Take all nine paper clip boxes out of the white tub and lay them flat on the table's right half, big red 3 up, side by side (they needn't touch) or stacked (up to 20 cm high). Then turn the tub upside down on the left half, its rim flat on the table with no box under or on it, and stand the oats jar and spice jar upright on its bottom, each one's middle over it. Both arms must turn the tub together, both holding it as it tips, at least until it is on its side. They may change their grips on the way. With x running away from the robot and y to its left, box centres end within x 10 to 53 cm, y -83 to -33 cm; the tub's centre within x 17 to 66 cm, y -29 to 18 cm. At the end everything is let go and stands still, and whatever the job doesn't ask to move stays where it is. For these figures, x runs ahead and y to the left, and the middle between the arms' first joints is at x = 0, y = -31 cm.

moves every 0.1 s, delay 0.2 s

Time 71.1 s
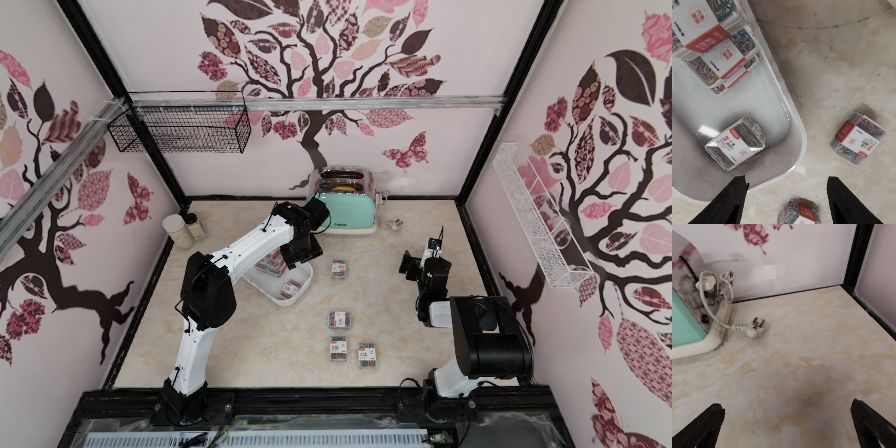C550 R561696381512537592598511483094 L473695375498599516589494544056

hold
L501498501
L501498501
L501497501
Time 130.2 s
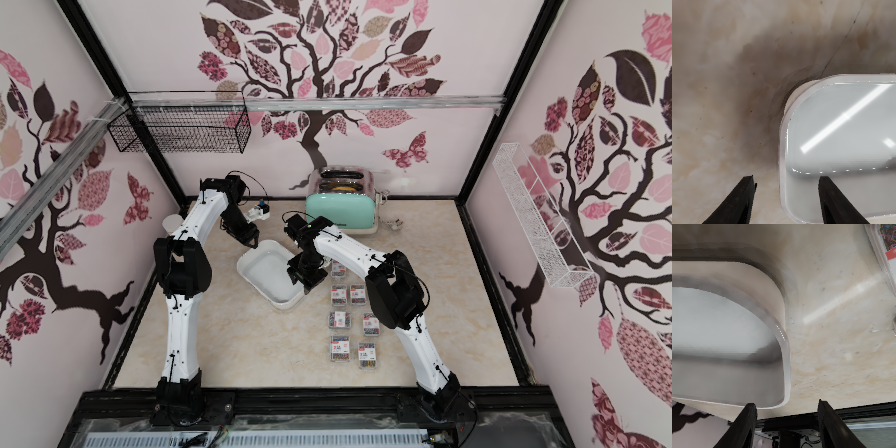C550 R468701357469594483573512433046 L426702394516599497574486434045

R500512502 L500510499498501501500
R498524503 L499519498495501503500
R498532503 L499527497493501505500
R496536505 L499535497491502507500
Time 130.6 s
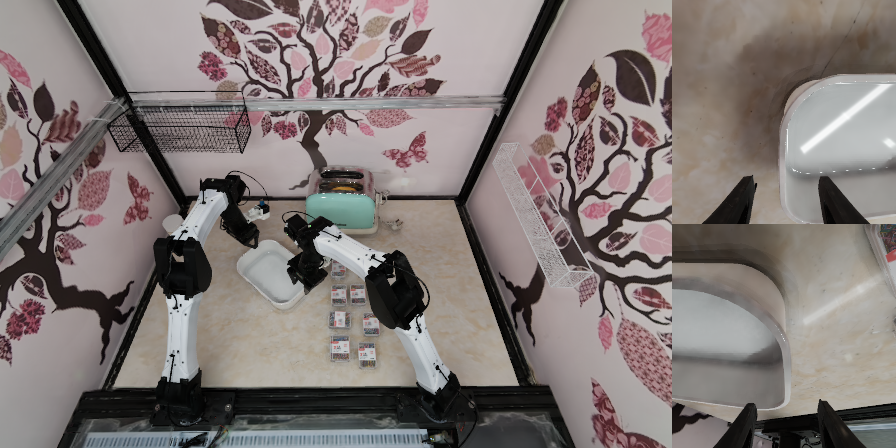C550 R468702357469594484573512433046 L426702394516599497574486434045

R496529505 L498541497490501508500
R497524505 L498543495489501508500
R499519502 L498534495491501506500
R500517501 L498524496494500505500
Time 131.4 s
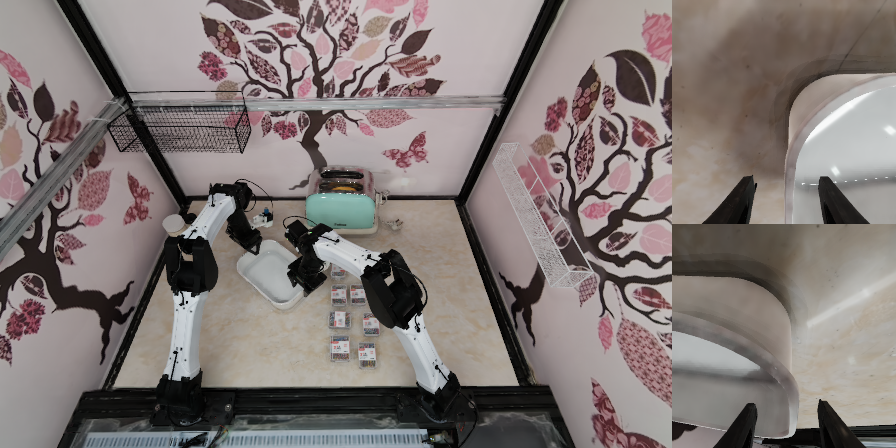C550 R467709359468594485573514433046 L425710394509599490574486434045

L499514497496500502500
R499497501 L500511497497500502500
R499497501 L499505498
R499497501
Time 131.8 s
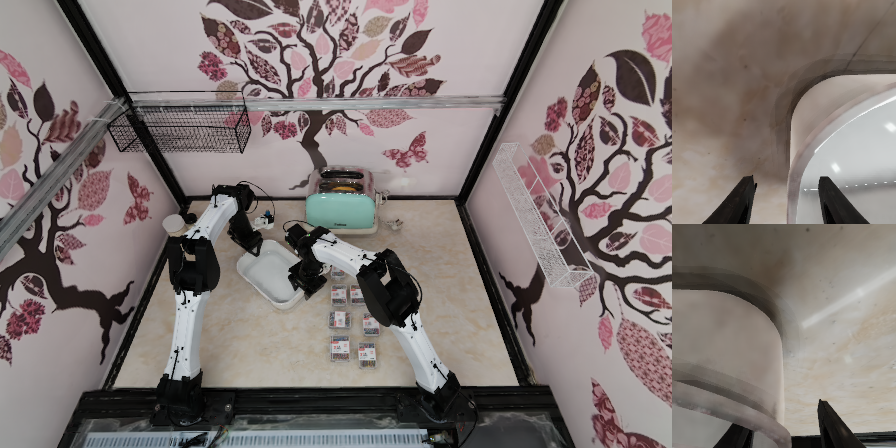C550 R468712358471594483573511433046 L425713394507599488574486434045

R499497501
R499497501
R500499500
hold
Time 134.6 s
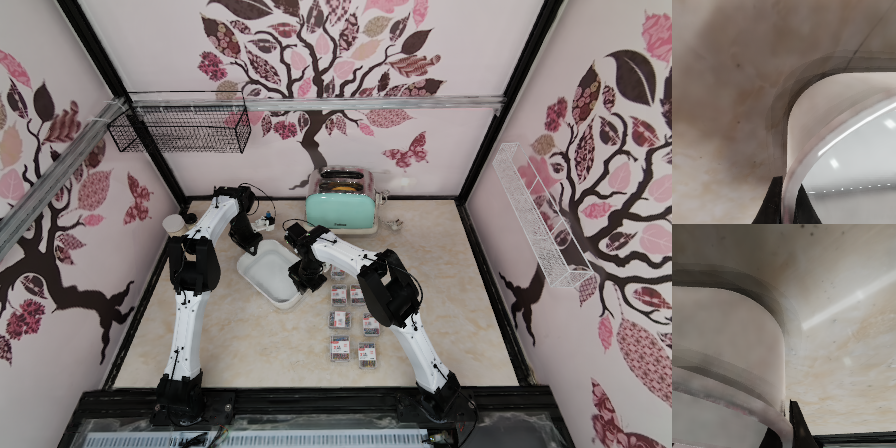C550 R468710359473595485574511434005 L426713393509599488574485434004

R513459526521487482496 L494434529531489484496
R509472534524486482496 L492447531533487483496
R507482540526485483496 L492457535535487482496
R504483546530485484496 L492462535537486482496
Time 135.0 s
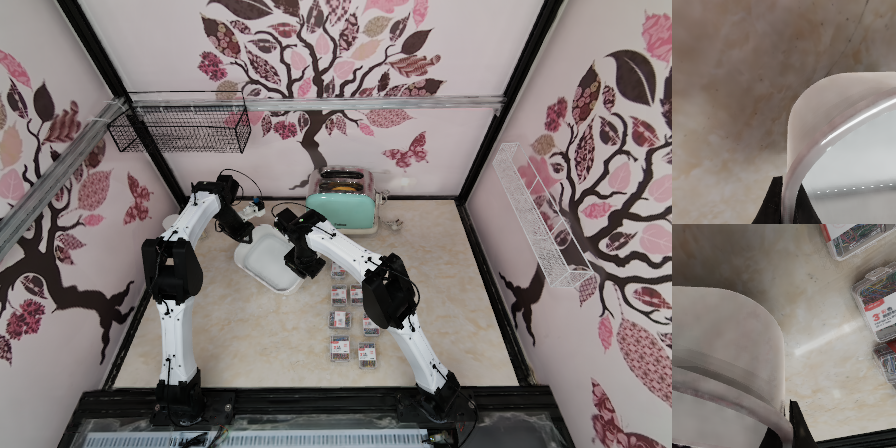C550 R470695365487599502582512444005 L425698395523597509578487439004

R500478552534484486496 L492458537540485483496
R495472556539483488496 L489453537544484484496
R491467561542483491496 L487449538546483485496
R490466561544483493496 L487448536548483487496
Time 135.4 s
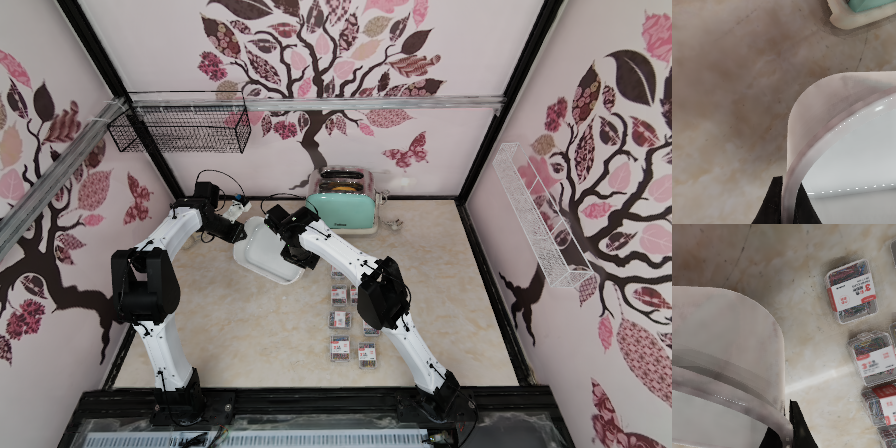C550 R471691374500597525591510460005 L422694397534587536585488449004

R490461562545484495496 L489444534550484487496
R488459560546484496496 L489448532549484489496
R485458558546484498496 L487451529549483490496
R484465555545485499496 L487451526549484493496
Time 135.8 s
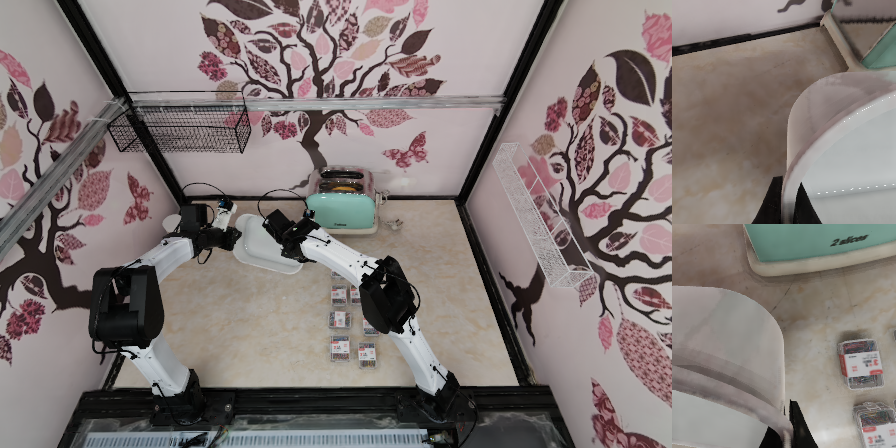C550 R470691385503584554598509481005 L418694399533567567592492462004

R484469552543485500496 L488450521549484494496
R487474548541487501496 L489457518548485495496
R492480543539489501496 L492467515546487495496
R496492534533491500496 L496483511539490496496
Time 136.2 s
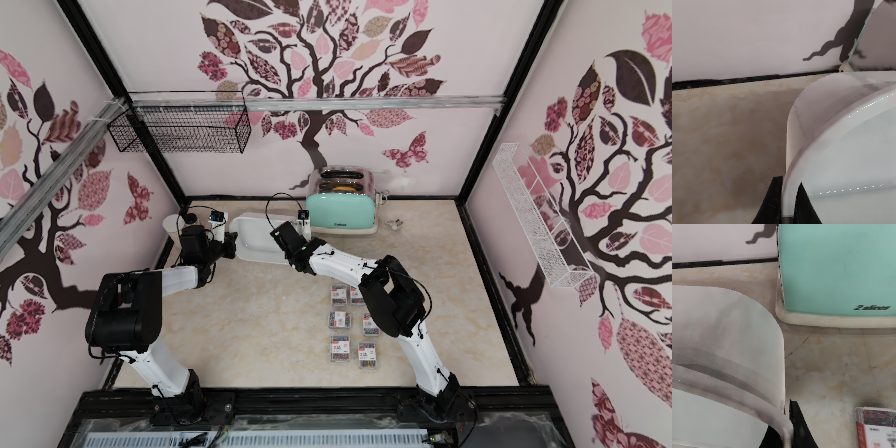C550 R468694394495564577600509500005 L414695401523542588597498476004

R496501528529492500496 L494492507534490497496
R495507521520494500496 L495499505523493499496
R497510515513496499496 L496504503514495500496
R497500513509497499496 L496494503511496500496
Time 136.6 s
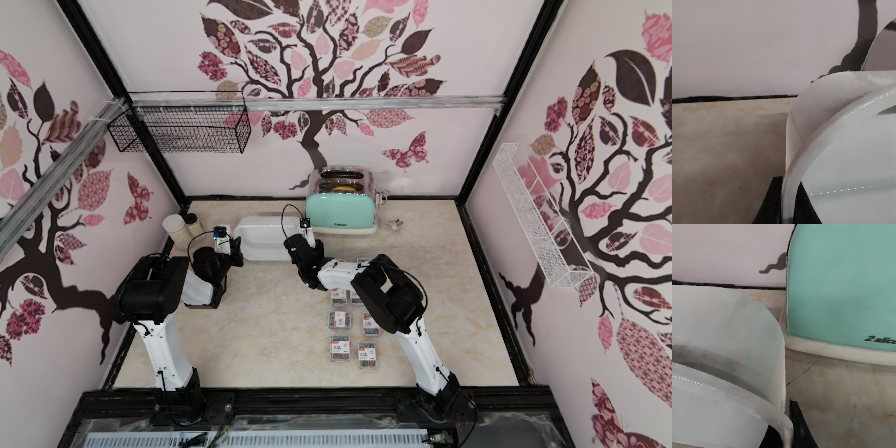C550 R469701399489545588599504510005 L416704402517520596598499483004

R499500510506498499496 L496495503507497500496
R499500509504498499496 L495495503506497500496
R500501508503499499496 L495495503505497500496
R500501508503499499496 L496495503504497500496
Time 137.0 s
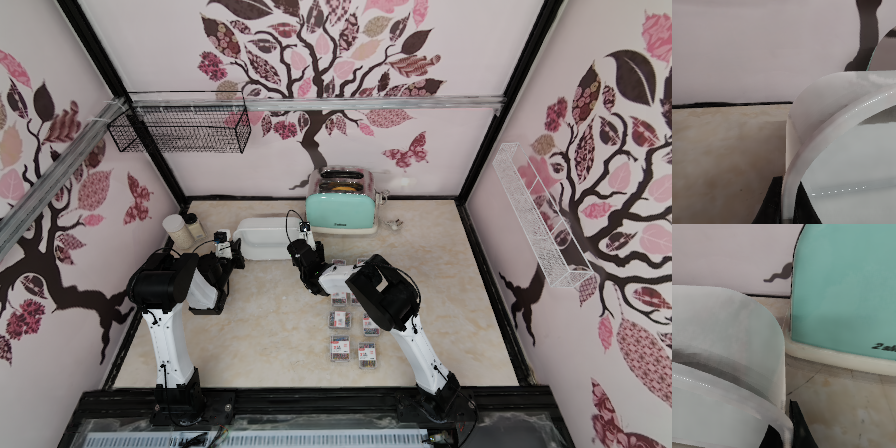C550 R469703401487539591599503512005 L415705402515514598599500485004

R500501508 L496496503504497500496
R500501507 L496496502504498500496
R501500506 L497496502503498500496
R501501504 L499496502
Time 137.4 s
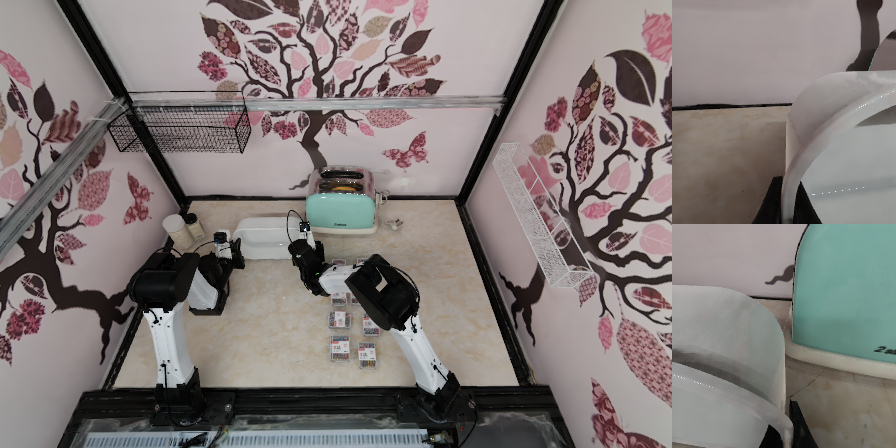C550 R469703401486537592599503514005 L415705402514512598599501486004

R502501503 L500497502
R503501502 L500497502
R503501501 L500497502
R503501501 L500497501
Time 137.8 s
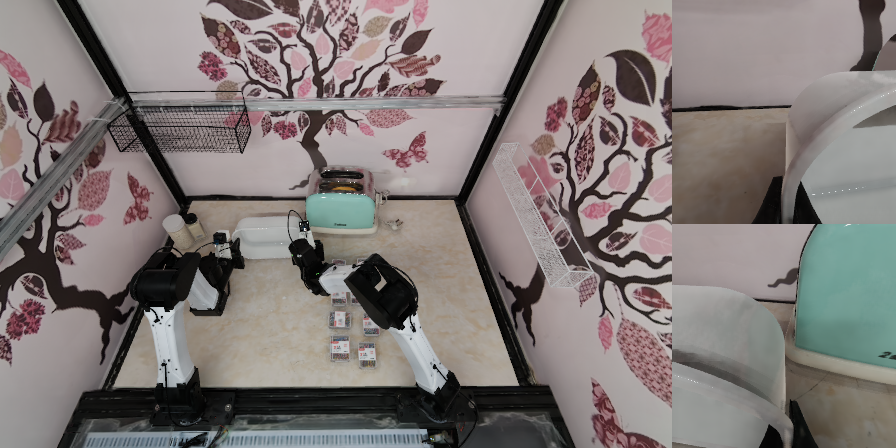C550 R468702402485536592599503515005 L414705402513511599599501487004

R503501501 L500497501
R503501500 L500497501
R503501500 L500497501
R503501500 L500497501
R503501500 L500497501
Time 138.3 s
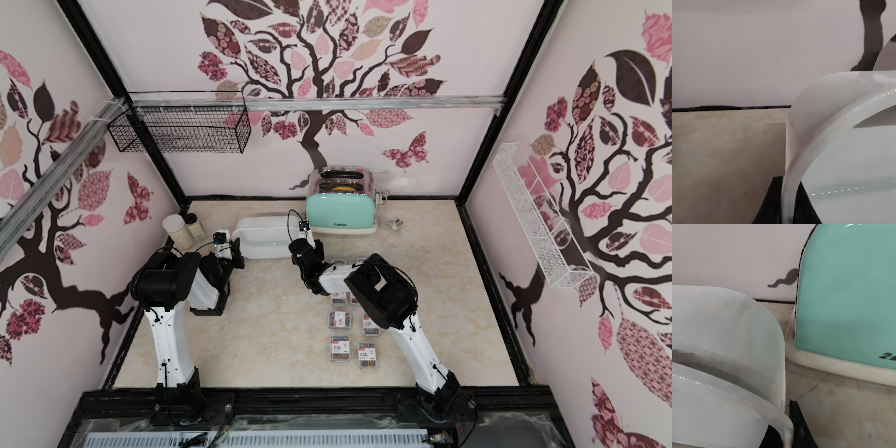C550 R468702403485536592599503515005 L414705402513511599599501487004

R503501500 L500497501
R503501500 L500497501501500500522
R503501500 L500497500501500500522
R502501500 L500498500501500500517
R499501498 L500503498
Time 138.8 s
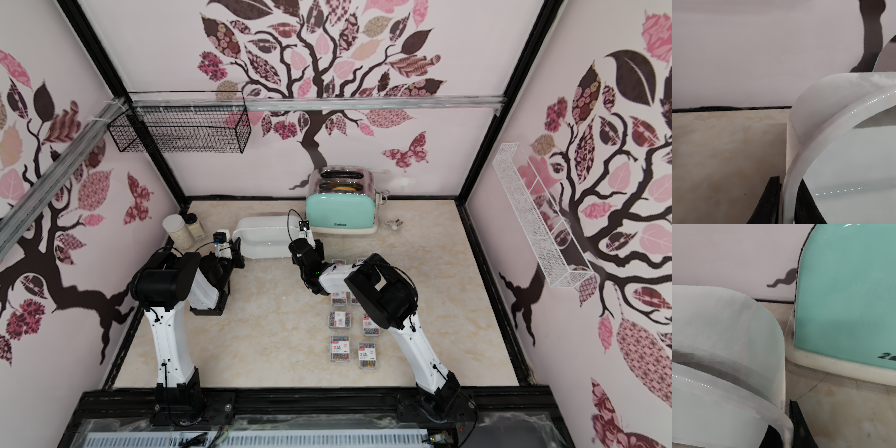C550 R469702403486536592599503514005 L414704403513509599599501487016

R496501497 L500505498
R496501497 L500506498
R496501497 L500517498483500501511
R496501497 L500529497470500502511
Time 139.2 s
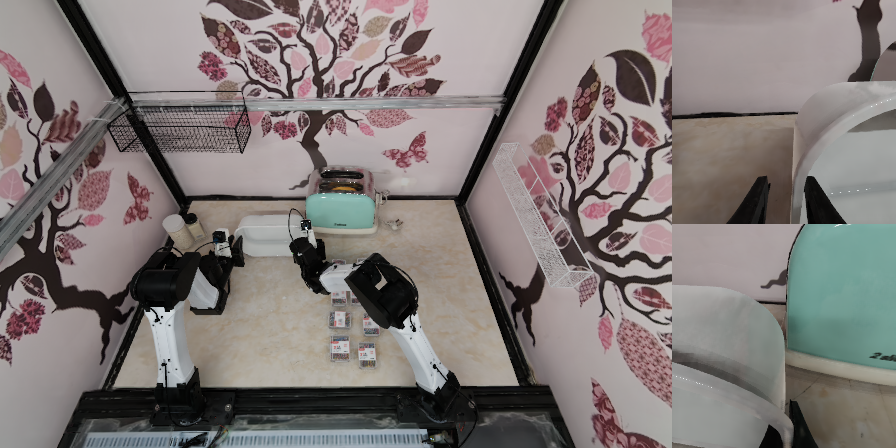C550 R470702403488536592599503512005 L414702403513507599599501487025

R496501497 L500526494463500503506
R496501497 L500520491462501504500
R497501497 L500514493469501504500
R498501498 L501510495475501504500
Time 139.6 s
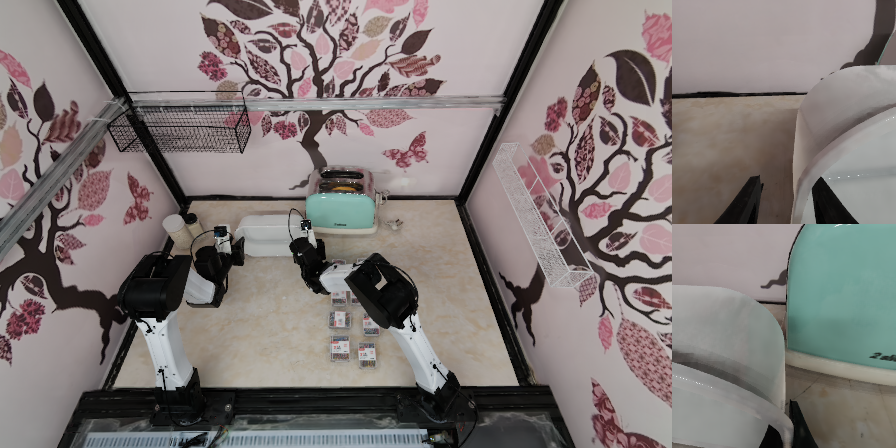C550 R470702403488536592599503512005 L414704404512526596599499487035

R498501498 L501514494482501503494
R498501499 L501513493487501502494
R499501499 L501510493492501502500
L501504496496501502500
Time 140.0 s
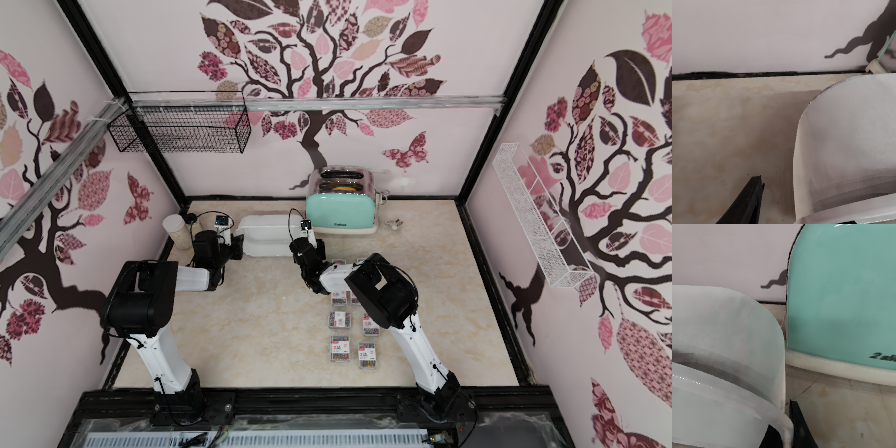C550 R470702403488536592599503512005 L414704404512544589599499487032

L501498498
R499501499 L501497499
R499501499 L501496500
R499501499 L500495501
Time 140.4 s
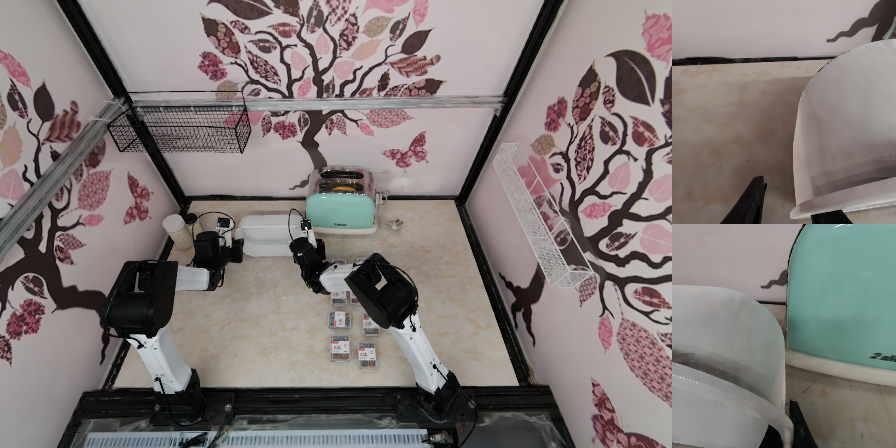C550 R470702403488536592599503512005 L414706403512549586599499486030

R499501499 L500496501
R499502499 L500497501
hold
hold
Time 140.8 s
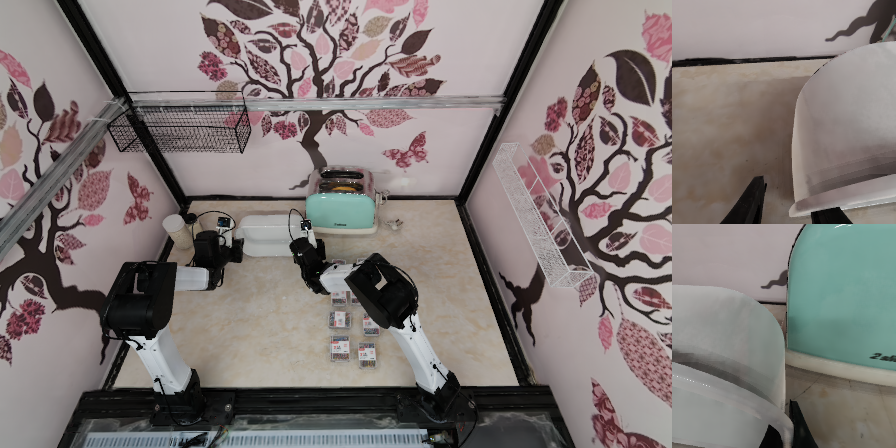C550 R470702403488536593599503512005 L414706402512549586599500486030

hold
L500499501500499500470
L500499501500499500470
L500500500500499499488
L497500501500499500495
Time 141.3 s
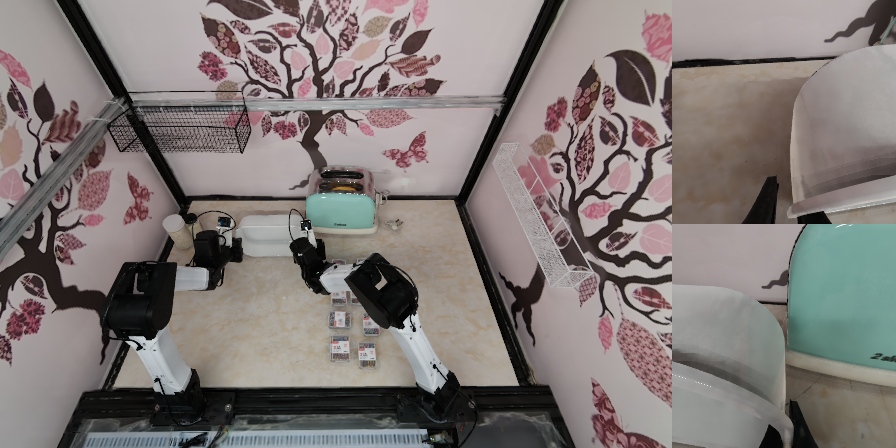C550 R470702403487536592599503513005 L415705402513549586599500485009

L496500501500499500495
L498500501500499500495
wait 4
R500489499508501502496 L499489502509499500495
R499478498515502503496 L499479503519499500495
R500476493521502503496 L499475498525499500495
R499474490525502503496 L498472495530499500495
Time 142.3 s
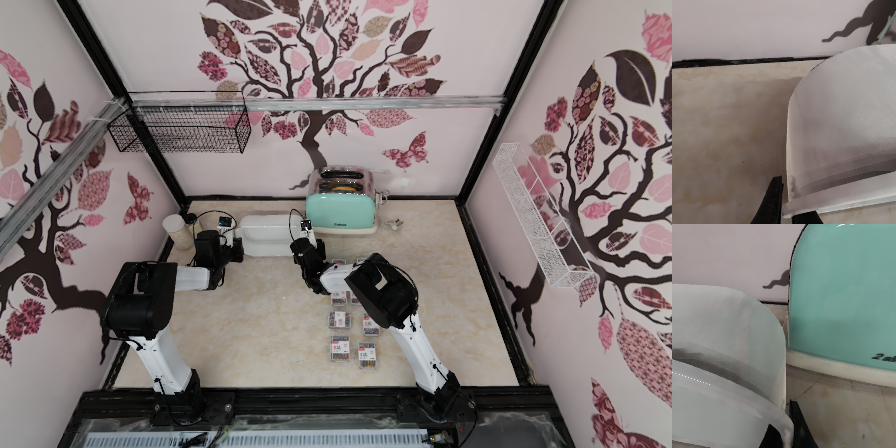C550 R470702403487535593599503513005 L415705402513548586599500485005

R500478489526502504496 L498474494531499501495
R500482487525502504496 L497477492530499501495
R499491487520501502496 L497489490523499501495
R499498488515500501496 L497498489516499501495
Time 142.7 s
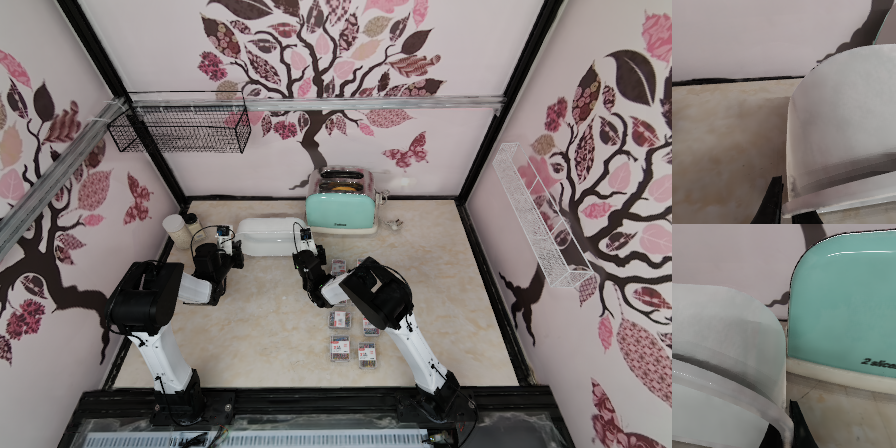C550 R470701399487518597599500514005 L416705399513533593599502485005

R499498492510500501496 L497498492512499501495
R498498495507500501496 L497497495508499501495
R498498497504500501496 L496497496505499501495
R498498497 L496498497504499501495
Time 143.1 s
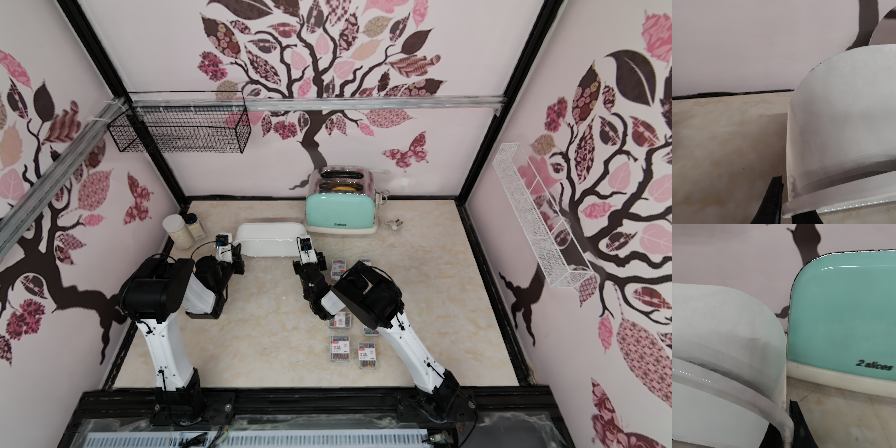C550 R470702396487506599599498513005 L416705396514521597599504485005

R498498497 L496498497504499501495
R498498497 L496498497504499501495
R498498498 L496498497503499501495
R498498499 L497497498
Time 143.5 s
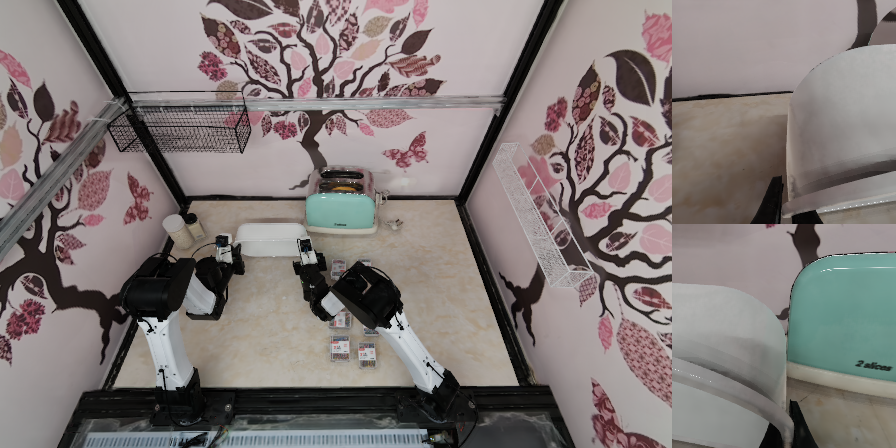C550 R470702396487504599599498513005 L416705396514519597599504485005

R499498500 L498498499
R500498500 L499498500
R500498501 L499498501
R500498501 L499498501
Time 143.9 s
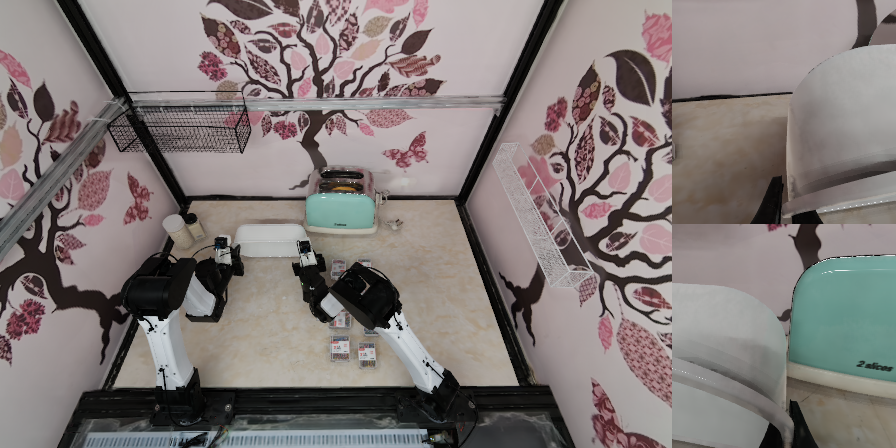C550 R470702395486503599599497514005 L415705395513518597599504486005

R500498501 L499498501
R500498501 L499498501
R500498501 L499498501
R500498501 L499498501
L499498501
L499498501
R500498501500500501522 L499498501
R500498501500500501522 L499498501
R500496501501500502516
R500492501502500504500 L505504499498502497495
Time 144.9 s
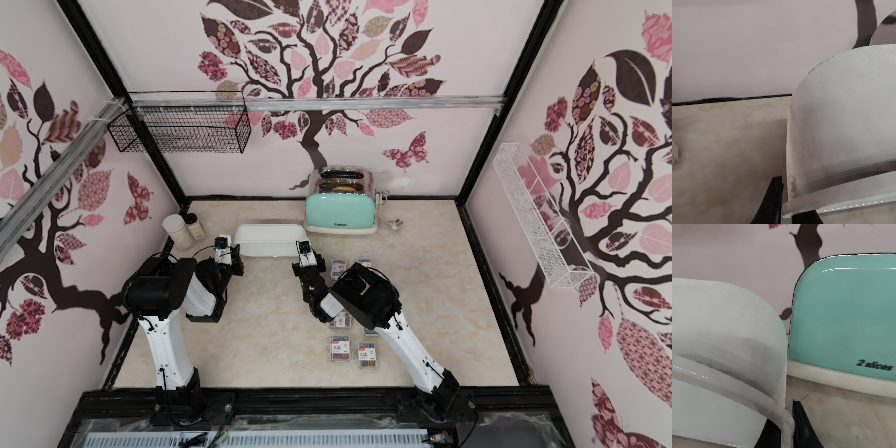C550 R470703395487505599599495514017 L414704396512516598599507487005

R500491501503500505500 L508505499497503496495
R500491501502500505500 L508505499497503496495
R501501501489501501510 L507505499497503496495
R503512500476501497510 L506505499497502497495
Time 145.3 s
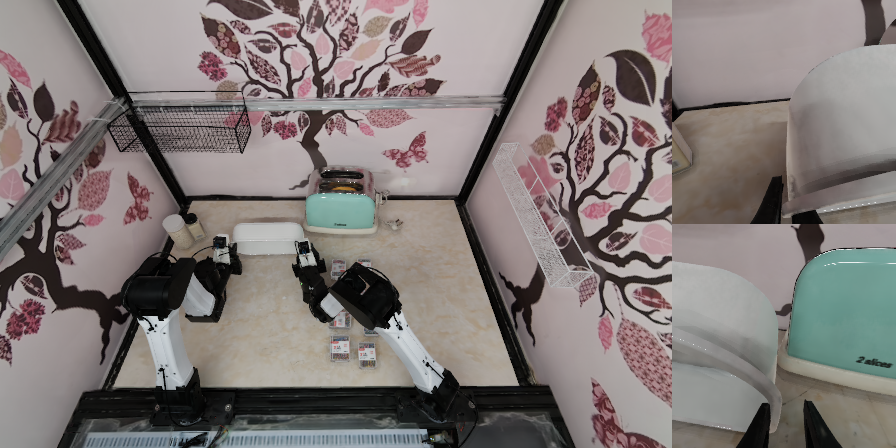C550 R470704395487506599599494513025 L413704396509515598599509490005

R505510494467502495506 L505504499498502497495
R507498489465503496500 L504502499
R501486493472502500500 L503501500
R498485497478501501500 L502500500
